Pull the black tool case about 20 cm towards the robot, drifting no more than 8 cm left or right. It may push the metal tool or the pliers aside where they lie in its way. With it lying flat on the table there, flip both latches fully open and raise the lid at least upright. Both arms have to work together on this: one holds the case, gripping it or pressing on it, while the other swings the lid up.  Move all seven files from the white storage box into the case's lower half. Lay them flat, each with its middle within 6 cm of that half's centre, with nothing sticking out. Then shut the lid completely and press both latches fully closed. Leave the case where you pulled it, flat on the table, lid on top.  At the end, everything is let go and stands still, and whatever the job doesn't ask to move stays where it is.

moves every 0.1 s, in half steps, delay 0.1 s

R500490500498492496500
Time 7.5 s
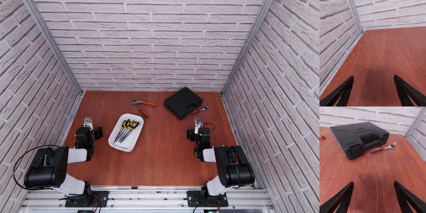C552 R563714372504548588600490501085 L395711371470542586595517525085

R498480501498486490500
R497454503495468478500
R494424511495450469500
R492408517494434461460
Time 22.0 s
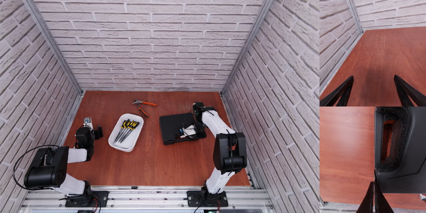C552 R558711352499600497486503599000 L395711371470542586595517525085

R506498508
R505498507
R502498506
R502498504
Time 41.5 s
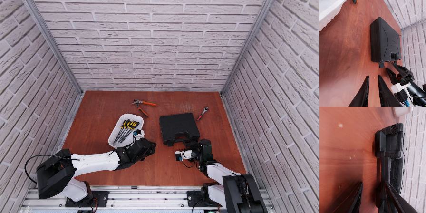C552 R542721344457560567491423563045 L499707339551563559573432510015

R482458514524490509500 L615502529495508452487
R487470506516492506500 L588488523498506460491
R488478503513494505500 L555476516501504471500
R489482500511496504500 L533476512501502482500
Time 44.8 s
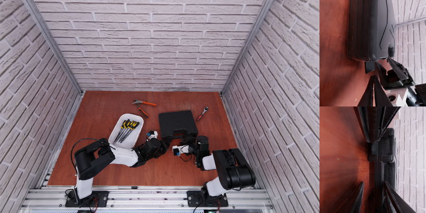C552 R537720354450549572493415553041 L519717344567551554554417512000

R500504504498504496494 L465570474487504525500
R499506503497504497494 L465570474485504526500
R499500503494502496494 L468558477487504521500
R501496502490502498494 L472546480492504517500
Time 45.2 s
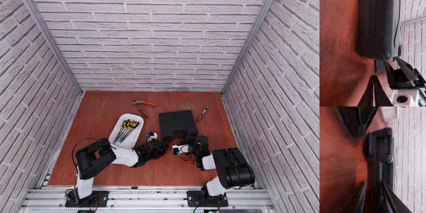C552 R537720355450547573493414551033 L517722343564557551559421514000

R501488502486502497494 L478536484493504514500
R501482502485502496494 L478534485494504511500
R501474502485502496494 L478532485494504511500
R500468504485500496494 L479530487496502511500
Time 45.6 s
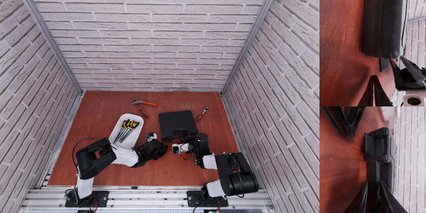C552 R537718356451552570492417556025 L517723342564559550561422515000

R500468504483500496494 L482526488496502511500
R497468503483500496494 L489518494497502508500
R498470501481500495495 L493508499
R499466503481498495500 L495506498
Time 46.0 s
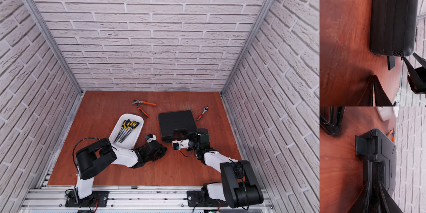C552 R537713357452558566492422562017 L515726341562562548564424516000

R498464505479498496500 L495506498
R499464503476498495500 L495506498
R498464501476498495500 L495506498
R499464498475498493500 L495506498
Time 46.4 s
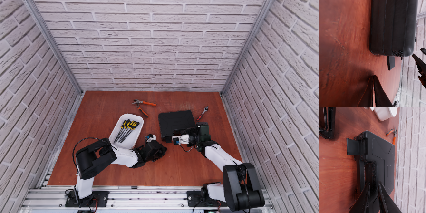C552 R537707359453565560491429570015 L515726341562562548564424515000

R500470496475498493500 L499494503501498497500
R500476496475498493500 L504482505504498494500
R501490493481498495500 L514454513508498488500
R500500491487498495500 L524426520513496479500
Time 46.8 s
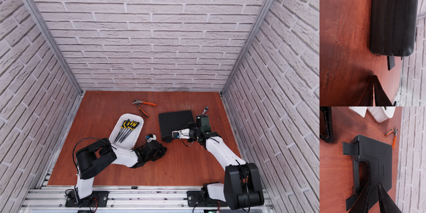C552 R537701360454571554490436576015 L515726341562562548564424515000

R500504491492498497500 L526418530514496477500
L526410539516496476500
R499494503 L521412558516498476500
R500490504 L520414572516498476500
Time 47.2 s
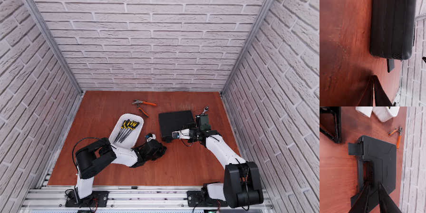C552 R537703359455574549490441580015 L514725343562562549563424516000

R498490505 L520420572515500478500
R500492504 L522430560514502481500
R499496503 L526448535513506484500
L526464519509506485500
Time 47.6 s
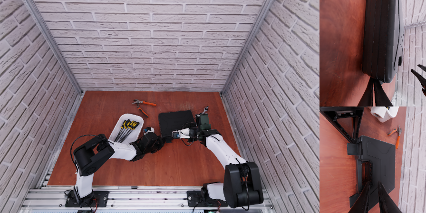C552 R537702359455574550489440580015 L513720352563558552560421515000

L526472515509504485500
L526474515509502485500
L521480508506502489500
L517488504504504494500
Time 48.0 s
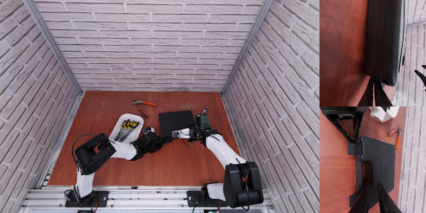C552 R537701359455574550489440579015 L513723352563559550560422515000

R499492503493500499500 L508508492498504501500
R499486507488500497500 L498530481492504508500
R498478512479500496500 L495538478489504509500
R499480507472500497500 L494538476489504509500
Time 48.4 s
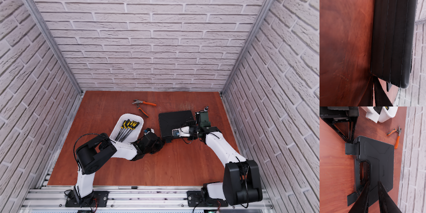C552 R537698362455576548488442581015 L512726351562562548563424517000

R499484503465500495500 L496532480491504508500
R500488496461500495500 L496532480491504508500
R499488498461500495500 L495532483491504508500
R497486499461500495500 L495532483492504508500
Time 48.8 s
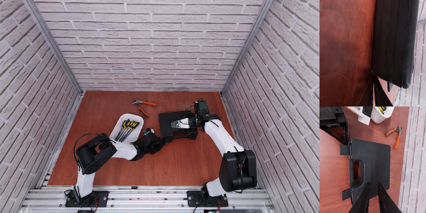C552 R536693367456581539488452587015 L512726351562562548563424517000

R497488503463500496500 L495530483492504508500
R495488504466498497500 L496532480491504508500
R494486516472498501512 L494532481491504508500
R490482528480498504512 L496532480491504508500
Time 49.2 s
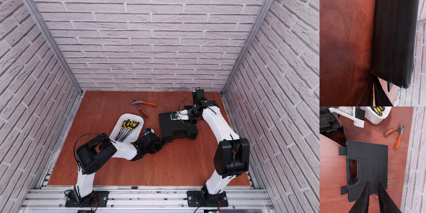C552 R535688373458586529487463592017 L512726351562562548563424517000

R490484526485498506507 L494532481491504508500
R489488520488496507500 L496532480492504508500
R492496501488498507500 L495530483492504508500
R494502492488498507500 L494532481491504508500
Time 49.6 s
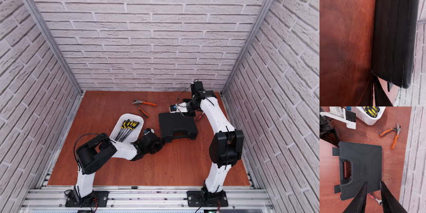C552 R533684380457587526486465593026 L512726351562562548563424517000

R497508484490498507500 L495532483491502508500
R496508486491498508500 L496532480491504508500
R496506491492498508500 L496532480491504508500
R496506491492498508500 L495532483491502508500
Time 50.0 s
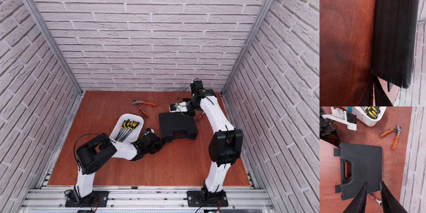C552 R533684380457587524486467593026 L512726351562562548563424517000

R497506493493500505500 L495530483492502508500
R500504496 L495530483492502508500
L495530483491502508500
L493532483491502508500
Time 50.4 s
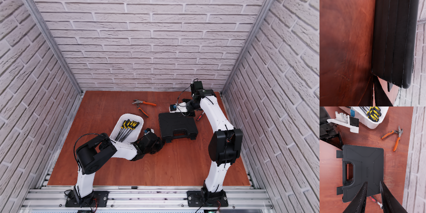C552 R532684379454586521486469594026 L512726351562562548563424517000

L495532483490504507500
L495530483492502506500
L495530483492502508500
R502510488506500499500 L497522484493502505500
R505518476512500502500 L496512491495502504500
R507528456524502500506 L498504494498500501500
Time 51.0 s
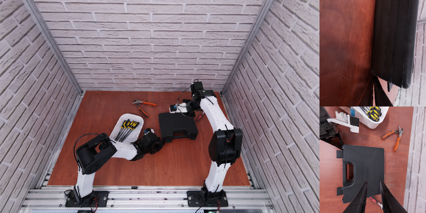C552 R533687377454587520486471595026 L512726351562562548563424517000

R510512452543502503506 L501494497
R510504452556504504521 L499492483502502499500
R509502461565504504518 L494486472501502497500
R509514466570506505510 L490474461504500494500
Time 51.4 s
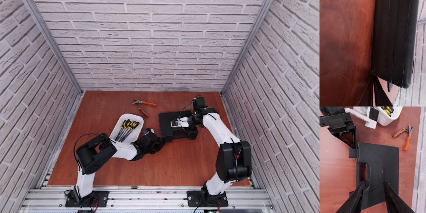C552 R535697362453584527486463592044 L511726351562562548563424517000

R512520467570506505500 L490462456506500493500
R511520484570508505500 L501432467508498488500
R508514503567508504500 L512402482510498483500
R504512524563510503500 L530390498515496478500
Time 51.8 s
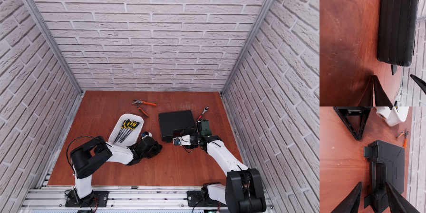C552 R537708349452574546488442581049 L508725344561563547565425516000

R502510534560510502500 L544392505516496476500
R500506541556508504500 L553418506515496478500
R500504546554508505500 L559430510513496479500
R500500546550508505500 L549436513513494479500
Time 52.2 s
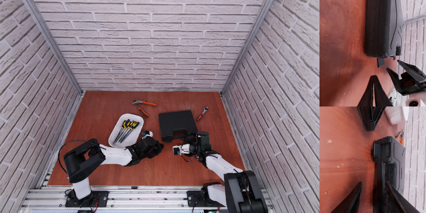C552 R537718348451565559490429569049 L511717342564559549562423513000

R501490543547510504500 L537446515509494481500
R500470541541508504500 L527458512508494483500
R504472529527508501500 L525460513506496484500
R505474522518508501500 L527458512508496483500
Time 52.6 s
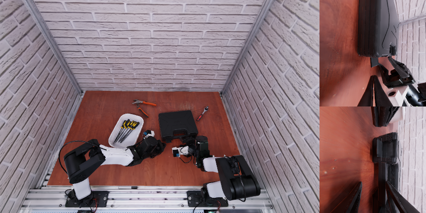C552 R537721351451554568491419558049 L513715342564558550560421513000

R505476517515508500500 L526458510508498483500
R505480515513508501500 L524460511507498486500
R505482511511508500500 L518468507506498489500
R504486509509506500500 L511480506504500494500
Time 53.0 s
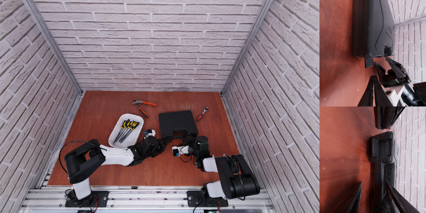C552 R537719352451551571492417555049 L515712344566553552557418512000

R502490506504504500500 L503492501
R502492504
R501494502
R498494501
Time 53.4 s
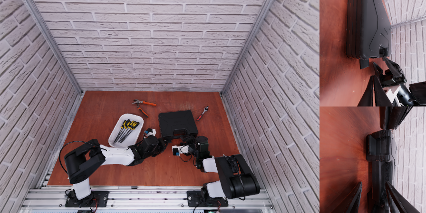C552 R538718353453550573493416553049 L516710344567551553555417511000

R498494501
hold
hold
hold
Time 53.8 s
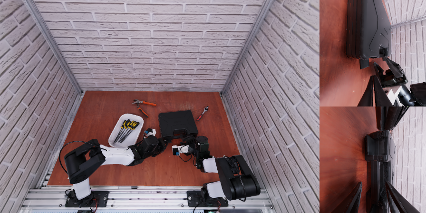C552 R537718353453549574493415552049 L516710344567551553555417511000

hold
R496506511
R494508520
R490510533
R488506542
R487500545
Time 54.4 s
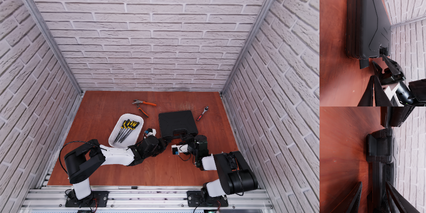C552 R537720355453551572493416555049 L517710344567551553555417510000

R490496542
R493496529
R497496519
R497506512503502501495
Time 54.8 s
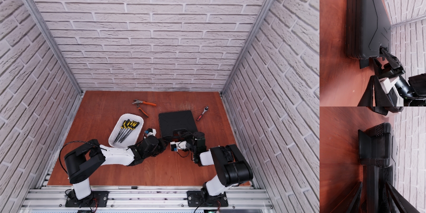C552 R535720360453550572493416554049 L517710344568551553555417510000

R495514513502502499495
R495514513502502499494
R497506512502502499494
R500500511503502501494
